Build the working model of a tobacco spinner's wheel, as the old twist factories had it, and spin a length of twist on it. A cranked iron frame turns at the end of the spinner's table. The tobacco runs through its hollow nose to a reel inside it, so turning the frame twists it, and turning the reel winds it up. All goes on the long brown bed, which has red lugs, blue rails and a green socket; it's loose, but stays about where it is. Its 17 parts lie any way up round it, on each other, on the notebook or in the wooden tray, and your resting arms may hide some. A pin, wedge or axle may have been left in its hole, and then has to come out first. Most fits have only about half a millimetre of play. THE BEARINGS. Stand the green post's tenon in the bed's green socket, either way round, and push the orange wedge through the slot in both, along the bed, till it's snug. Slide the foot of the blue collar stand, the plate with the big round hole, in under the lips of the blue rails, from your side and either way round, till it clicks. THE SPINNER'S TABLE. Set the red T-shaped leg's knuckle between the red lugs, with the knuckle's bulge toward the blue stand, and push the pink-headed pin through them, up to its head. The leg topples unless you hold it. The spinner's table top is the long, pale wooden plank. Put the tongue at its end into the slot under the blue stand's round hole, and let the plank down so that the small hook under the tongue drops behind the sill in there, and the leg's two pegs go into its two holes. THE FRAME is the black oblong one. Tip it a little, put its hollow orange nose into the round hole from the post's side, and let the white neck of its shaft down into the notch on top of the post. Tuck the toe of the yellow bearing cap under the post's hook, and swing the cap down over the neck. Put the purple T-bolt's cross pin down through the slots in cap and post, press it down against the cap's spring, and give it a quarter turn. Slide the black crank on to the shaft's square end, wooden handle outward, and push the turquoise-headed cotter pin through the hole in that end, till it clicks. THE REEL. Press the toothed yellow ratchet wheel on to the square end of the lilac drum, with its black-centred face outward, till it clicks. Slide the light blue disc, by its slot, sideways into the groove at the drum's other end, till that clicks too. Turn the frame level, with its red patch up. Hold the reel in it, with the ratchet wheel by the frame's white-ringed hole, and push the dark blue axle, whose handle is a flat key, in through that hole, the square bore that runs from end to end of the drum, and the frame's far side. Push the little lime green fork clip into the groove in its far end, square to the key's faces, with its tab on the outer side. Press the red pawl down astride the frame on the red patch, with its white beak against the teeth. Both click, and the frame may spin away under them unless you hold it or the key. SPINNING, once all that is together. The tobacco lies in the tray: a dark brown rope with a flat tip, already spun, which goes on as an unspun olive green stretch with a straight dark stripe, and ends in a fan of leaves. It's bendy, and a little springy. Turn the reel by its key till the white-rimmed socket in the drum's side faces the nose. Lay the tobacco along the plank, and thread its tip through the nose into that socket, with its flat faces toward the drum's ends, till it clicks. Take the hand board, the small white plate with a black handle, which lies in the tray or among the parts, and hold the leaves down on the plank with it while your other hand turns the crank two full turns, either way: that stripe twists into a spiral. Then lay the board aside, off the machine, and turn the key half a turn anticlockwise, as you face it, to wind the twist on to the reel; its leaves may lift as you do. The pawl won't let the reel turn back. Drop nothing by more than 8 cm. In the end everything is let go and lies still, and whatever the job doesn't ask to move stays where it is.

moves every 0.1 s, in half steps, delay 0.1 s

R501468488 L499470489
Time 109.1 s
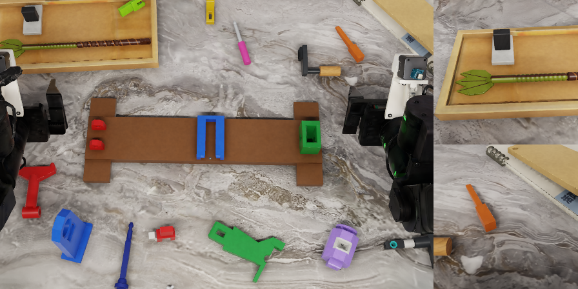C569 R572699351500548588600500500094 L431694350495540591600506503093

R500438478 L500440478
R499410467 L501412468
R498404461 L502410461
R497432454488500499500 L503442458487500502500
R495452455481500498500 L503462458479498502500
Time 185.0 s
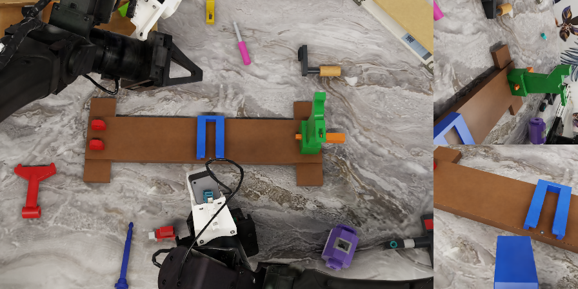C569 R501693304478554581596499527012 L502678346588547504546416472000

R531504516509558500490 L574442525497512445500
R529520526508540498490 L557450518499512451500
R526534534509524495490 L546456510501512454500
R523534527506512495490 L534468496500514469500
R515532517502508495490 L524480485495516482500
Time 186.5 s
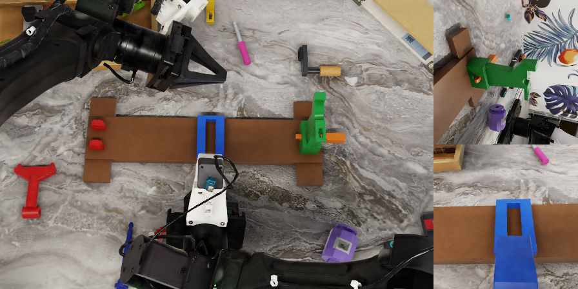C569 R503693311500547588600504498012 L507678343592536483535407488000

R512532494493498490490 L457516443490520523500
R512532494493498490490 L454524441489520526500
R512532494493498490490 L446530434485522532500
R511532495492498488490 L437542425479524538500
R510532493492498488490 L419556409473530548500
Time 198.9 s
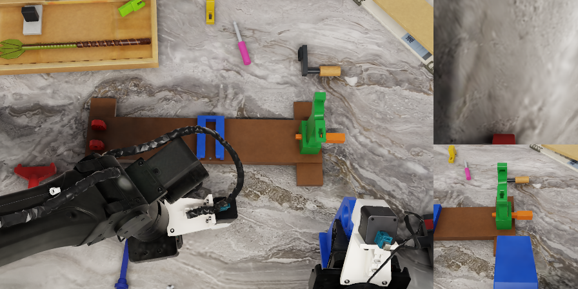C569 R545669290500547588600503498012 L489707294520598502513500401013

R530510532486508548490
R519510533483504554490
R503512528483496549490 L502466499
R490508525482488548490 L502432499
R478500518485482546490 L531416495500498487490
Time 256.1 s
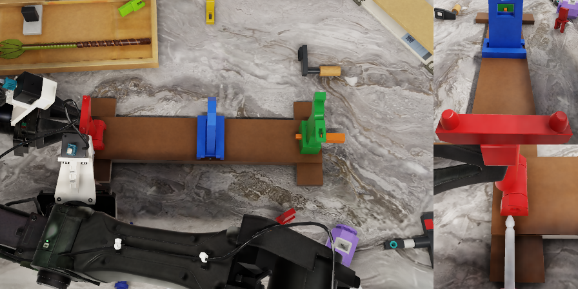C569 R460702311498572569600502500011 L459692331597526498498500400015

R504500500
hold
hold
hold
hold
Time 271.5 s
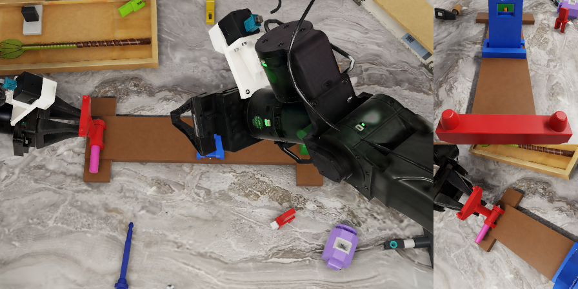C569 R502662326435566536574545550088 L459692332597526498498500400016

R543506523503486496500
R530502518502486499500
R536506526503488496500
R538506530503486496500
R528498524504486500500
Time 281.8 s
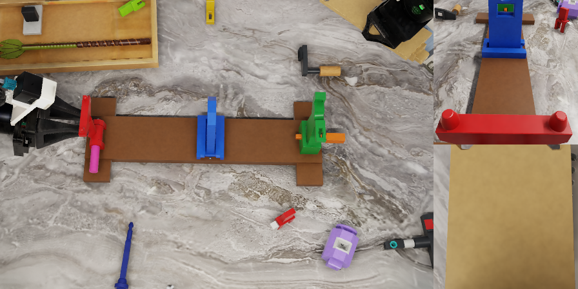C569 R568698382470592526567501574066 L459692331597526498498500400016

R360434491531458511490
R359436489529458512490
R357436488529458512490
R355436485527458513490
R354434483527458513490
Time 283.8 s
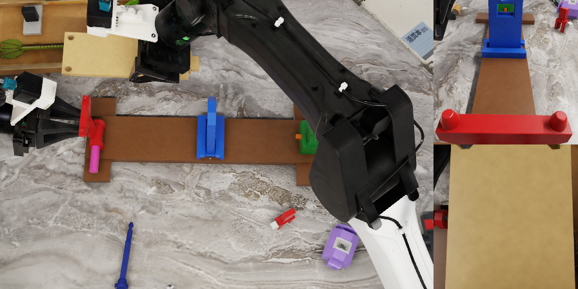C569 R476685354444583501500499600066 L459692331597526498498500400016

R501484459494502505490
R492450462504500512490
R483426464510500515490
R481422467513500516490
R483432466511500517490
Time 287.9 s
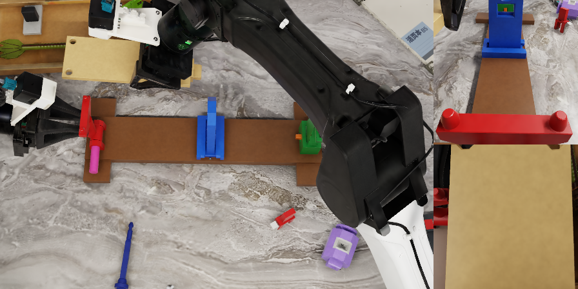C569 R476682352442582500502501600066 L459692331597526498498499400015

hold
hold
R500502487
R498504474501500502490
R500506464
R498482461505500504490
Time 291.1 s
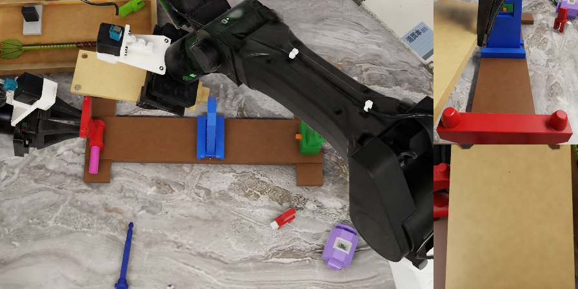C569 R478685347444582511511494599066 L459692331596526498498500400015

R486468507487478502490
R496478493488484499490
R502492483490488498490
R509504478491494496490
R507506487494496496490
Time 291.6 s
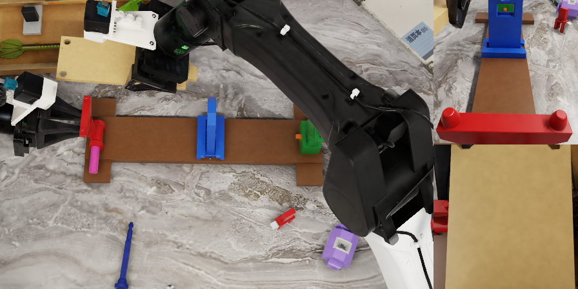C569 R475680349441581502501499600066 L459692331596526498498499400015

R504502494
hold
hold
hold
hold
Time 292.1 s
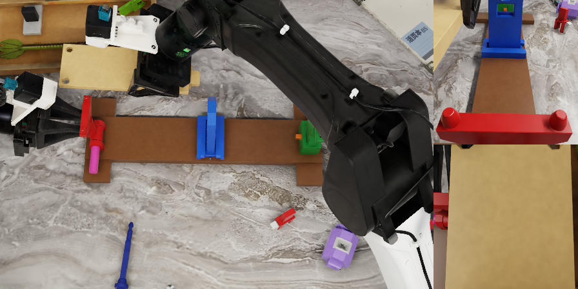C569 R476681348442582500500500600066 L459692331597526498498499400015

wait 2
R500498496
R499500489
R499500489
R501498484
R501490484
R501486484
R497474481505502504490
R496464479507502505490
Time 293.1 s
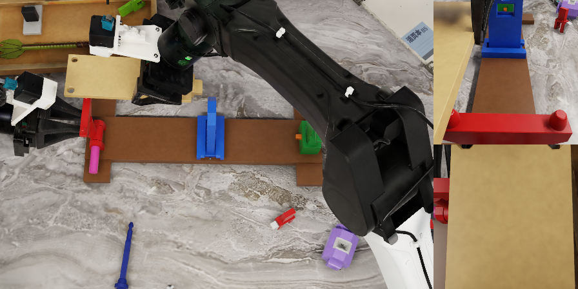C569 R477685346444583498500503600066 L459692331596526498498499400015

R496464479506502504490
R496466479506502504490
R496466479506502504490
R500468482506502504490
R497466481506502504490
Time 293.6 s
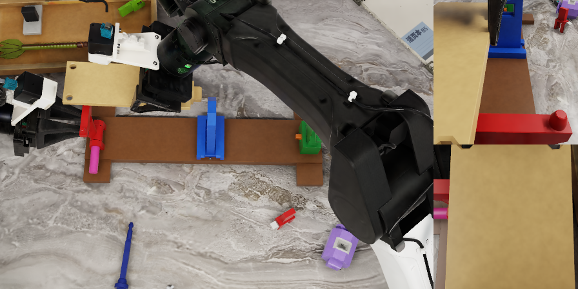C569 R476685343443582497500504600066 L459692331596526498498499400015

R497466481509502504490
R498468483508502503490
R497468481508502503490
R498466483509504504490
R501468484508504503490
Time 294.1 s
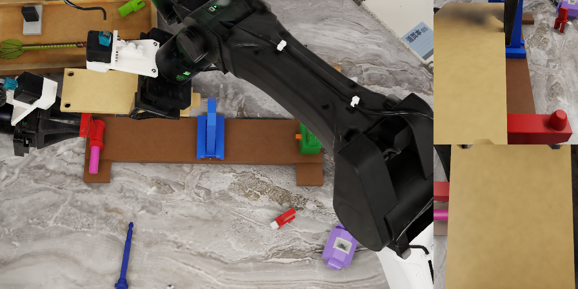C569 R476685340443582497499503600066 L459692331596526498498499400015

R501468484508504503490
R499466485508504503490
R500470487508504503490
R501470484508504503490
R501472484508504503490
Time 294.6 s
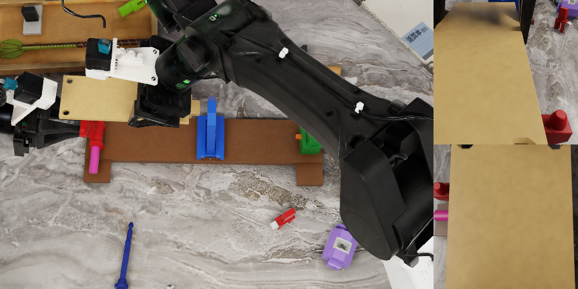C569 R476685338443582496499504600066 L459692331596526498498499400015

R502472486508504503490
R500472487510504502490
R500474487510504502490
R501476488510504502490
R501478488508504503490
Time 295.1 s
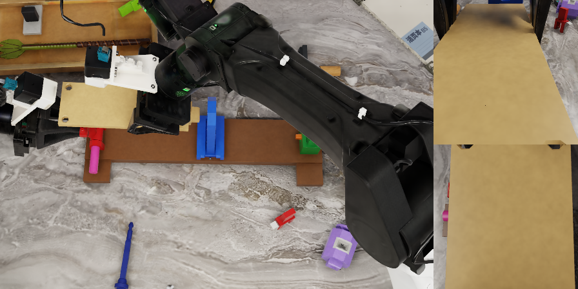C569 R476685334443582496499504600066 L459692331596526498498499400015

R501480488508504503490
R503480489507504501490
R502480490507504501490
R503480492507504501490
R503480492507504501490
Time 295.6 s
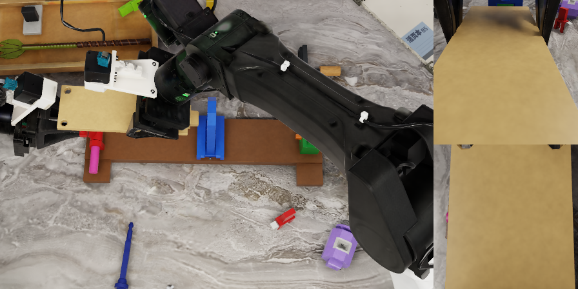C569 R475685334442581497500503600066 L459692331596526498498499400015

R504480494506504499490
R504478494506504499490
R504480495506502499490
R504486498
R503494501
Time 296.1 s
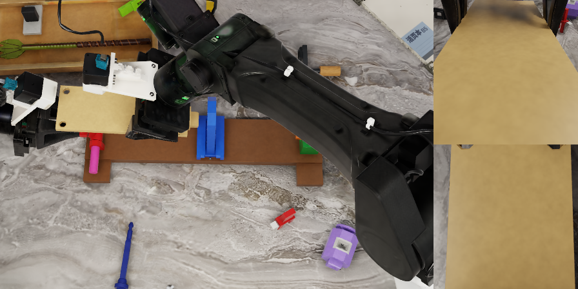C569 R476683333442581500500500600066 L459692331596526498498499400016

hold
R500504500
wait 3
R502504499501500497490
R507508496504500494490
R507508496502500495490
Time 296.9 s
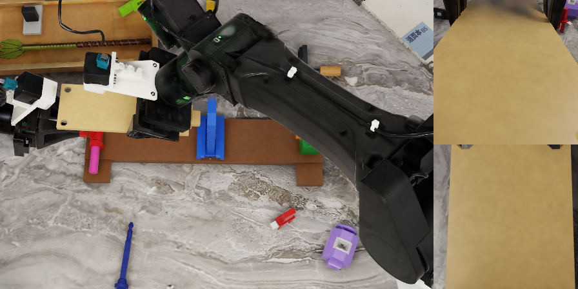C569 R476683333443582501501499600066 L459692331596526498498499400016

R505506497
hold
hold
hold
hold
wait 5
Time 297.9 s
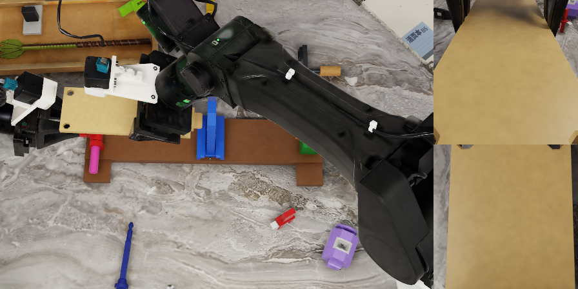C569 R477684332444583501501499600066 L459692331597526498498499400016

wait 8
R504498500
R509498500
R511498499
R513502498
R514508497
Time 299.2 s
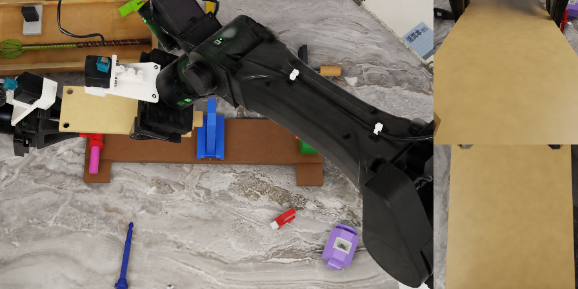C569 R477682332444583502501498600066 L459692331597526498498499400016

R517512498
R522514500
R525512501
R521510501
R518510500
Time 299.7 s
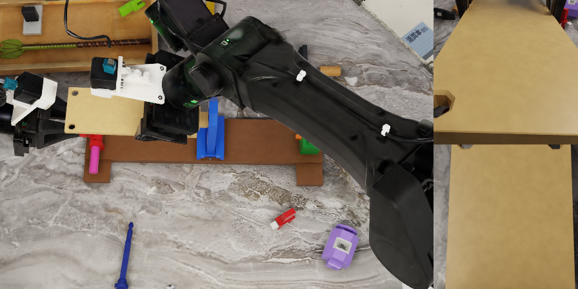C569 R479682332444583502500498600066 L459692331597526498498499400016

R516510501
R516512501
R516512501
R517512502
R516512501
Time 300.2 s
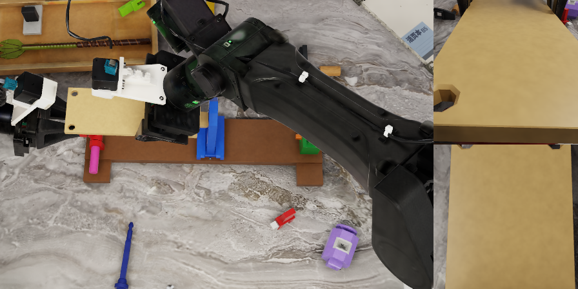C569 R479682332442582502499497600066 L459692331597526498498499400016

R516512501497502495490
R500500500500500500490
R500500500
hold
hold
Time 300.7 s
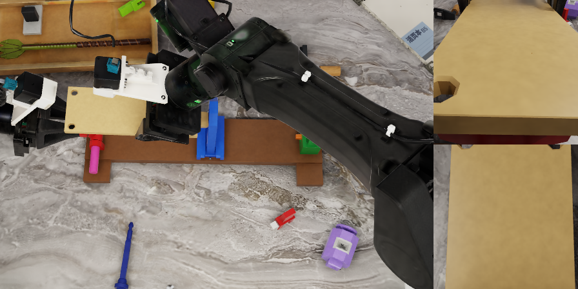C569 R479682331441581501499498600066 L459692331597526498498499400016

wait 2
R493502499
R484502499
R484500499
R478500500
R471498501
R467498501
R471508501495502498490
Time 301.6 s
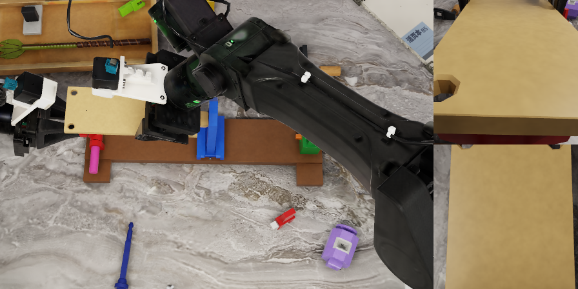C569 R479680332442582503500497600066 L459692331597526498498499400016

R475520504491502496490
R478530505488502495490
R477528503491500496490
R477524498493500499490
R476518497
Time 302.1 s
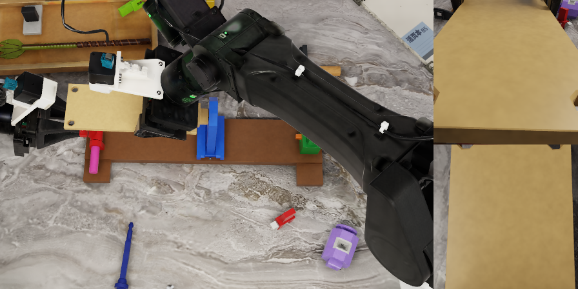C569 R479681333445584501501499600066 L459692331597526498498499400016

R476518497
R476518497
R476518497
R479514499
R481506498
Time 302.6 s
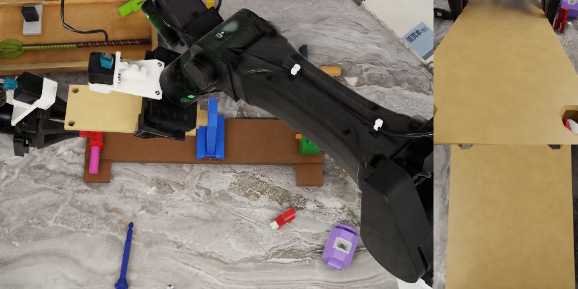C569 R479684333446584500502501600066 L459692331597526498498499400016

R483494498
R487492497
R491494500
R495498503
R496498502
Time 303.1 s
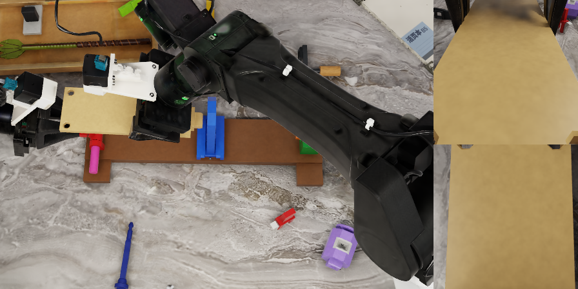C569 R477684332446584500502501600066 L459692331596526498498499400016

hold
hold
hold
hold
hold
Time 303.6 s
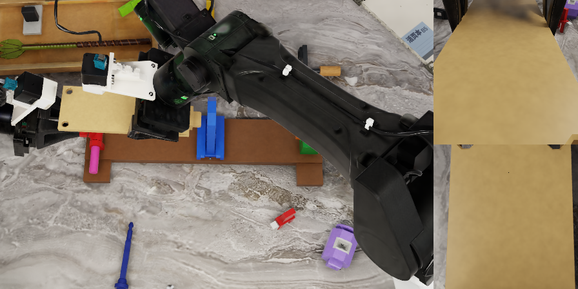C569 R476684333445583500502501600066 L459692331596526498498499400016

hold
R508500498
R513500498
R514500497
R515502494
R517502494
R518498495
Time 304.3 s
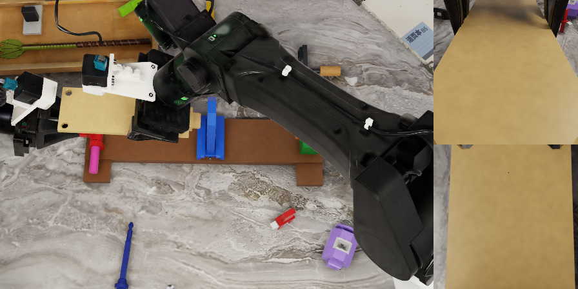C569 R476685332445583499501502600066 L459692331596526498498499400016

R519494497
R519492497
R516492496
R518490495
R518490495
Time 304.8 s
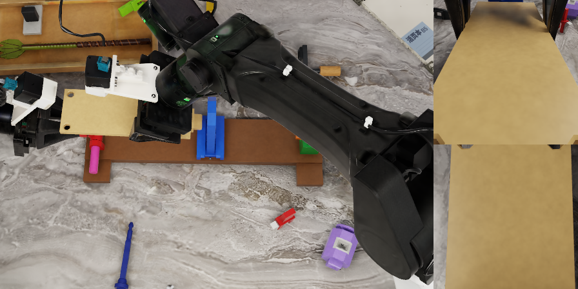C569 R477685332444583498501502600066 L459692331596526498498499400016

R518490495
R516490496
R511490499
R506492499
R503494501
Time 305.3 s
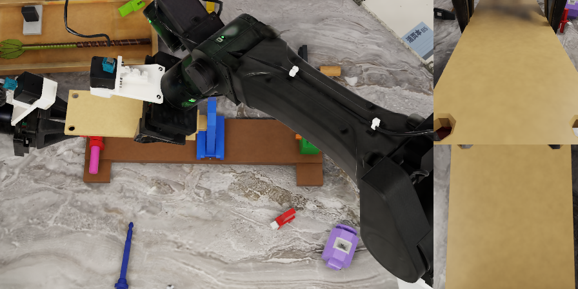C569 R479684332444583499501502600066 L459692331597526498498499400016

hold
hold
hold
R504500500
R510500502
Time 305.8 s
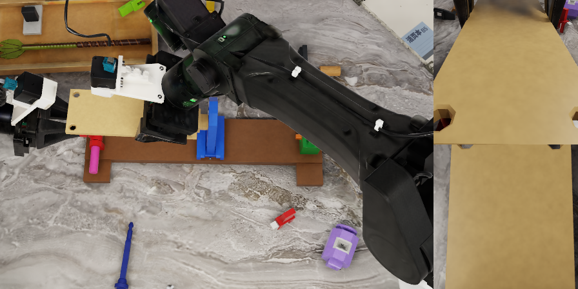C569 R479684332445583499501501600066 L459692331597526498498499400016

R510500502
R516500501
R520502499
R514502497
R505502497
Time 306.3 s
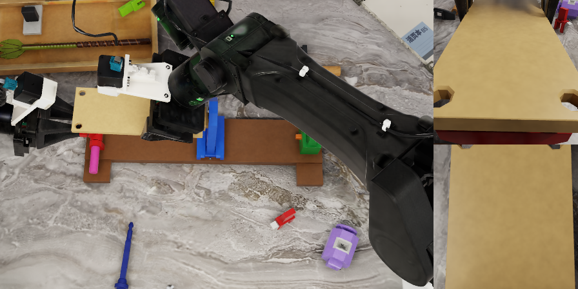C569 R482684332445584500501501600066 L459692331597526498498499400016

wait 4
R501504497497498499490
R502506499498498496490
R502506499
R502506499
R500506500
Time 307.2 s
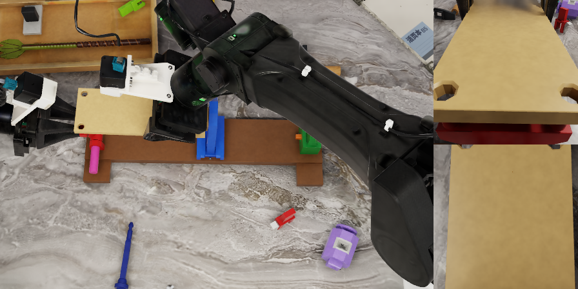C569 R482684332445584500501500600066 L459692331597526498498499400016

R500508500499500494490
R501512502498500492490
R499512503498500492490
R501514506500502491490
R503514505500502491490
R503516505500502491490
R503518505500502491490
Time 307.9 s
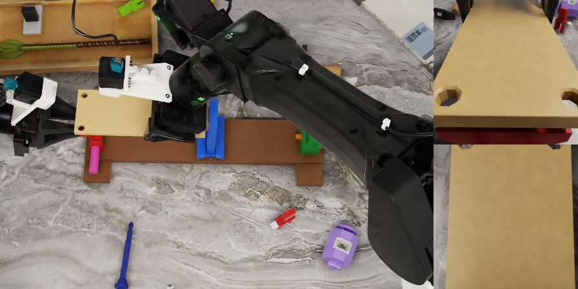C569 R482684332446584499500501600066 L459692331597526498498499400016

R503516505500502491490
R504516507501502493490
R504516507501504493490
R503516505499504494490
R501514506499502494490
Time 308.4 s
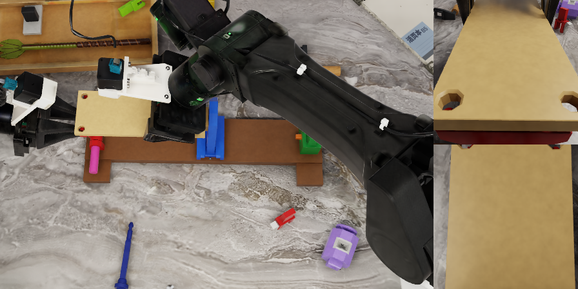C569 R482684332448585500500500600066 L459692331597526498498499400016

R503514505
R502512504
R503512501
R501512502
R501510502
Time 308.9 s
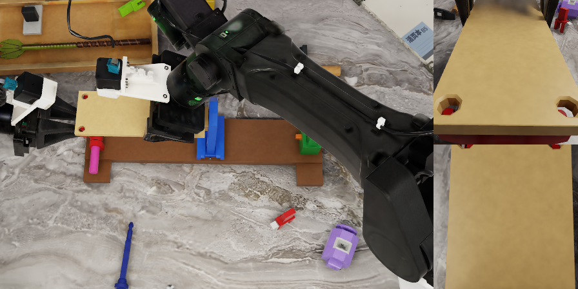C569 R482685332449586499500501600066 L459692331597526498498499400016

R500508500
R499506498
R500506500
R502506499
R502506499
R501506497
R501506497
R501506497
R502506499
R502506499
R500500500
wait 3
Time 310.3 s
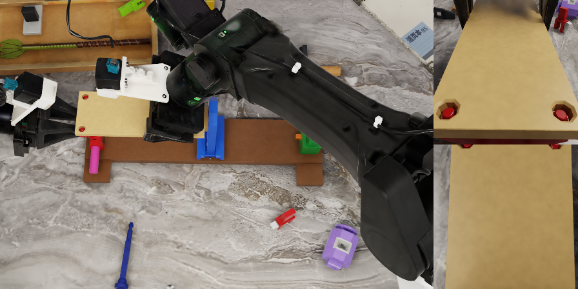C569 R482685332449586499501502600066 L459692331596526498498499400016

hold
L500500500500500500514
L500500500500500500512
R499496503 L500500500500500500507
R501494502
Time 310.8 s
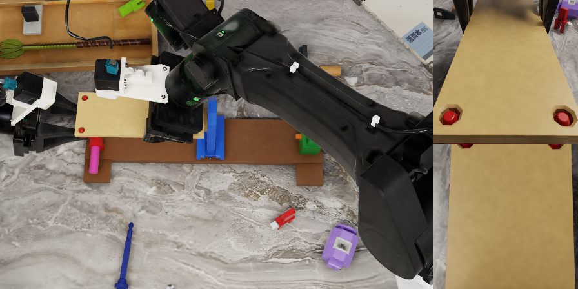C569 R481686332450586499500502600066 L459692331597526498498499400027

R501494502
R501494502
R501494502
R501496502
R501496502
R501496502
R501496502
R500496500
R500496500
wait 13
R500498500
hold
hold
hold
R503504501
R503506501
R504506500
R504508500
R504510500
R504512500
R506512499
R506512499
R504512500
R504514500
R500500500
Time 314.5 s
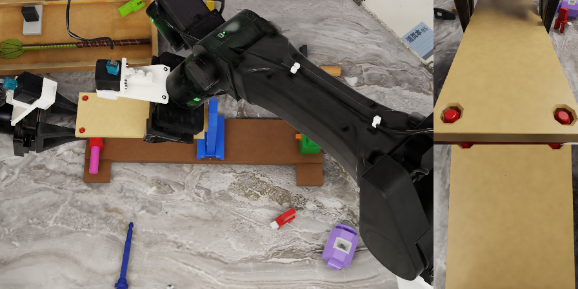C569 R482686332450586499500501600066 L459692331597526498498499400027

hold
hold
hold
hold
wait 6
R498500501501500502518
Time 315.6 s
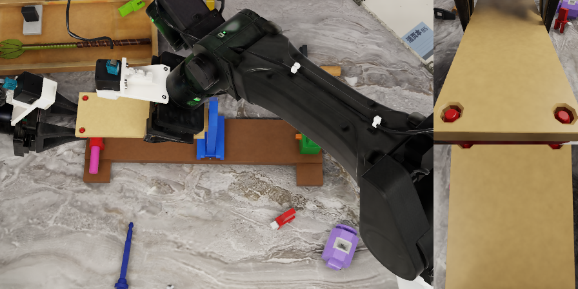C569 R482686332450586499500502600066 L459692331597526498498499400027

R498500501501500502518
R498500501501500502516
R495500498
R493498495
R493498495
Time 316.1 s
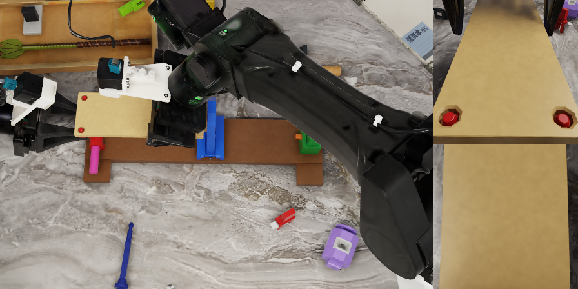C569 R483686333451587500501501600082 L459692331597526498498499400027

R494498496
R495500496
R497500495
R497500495
R500500496
hold
